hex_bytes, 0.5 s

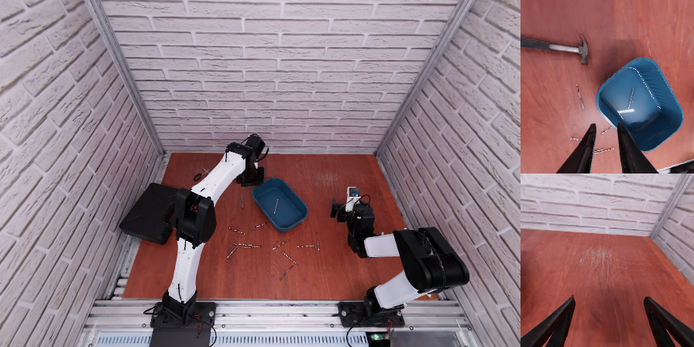R 365 790 503, 8 36 93, 99 -10 -5, 89. L -13 740 551, 17 96 22, 99 -15 -8, 28. Camera 882, 1 77 64, 100 -1 0

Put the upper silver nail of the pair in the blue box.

8008008008008008000007E24F8AA086171B5DDB04
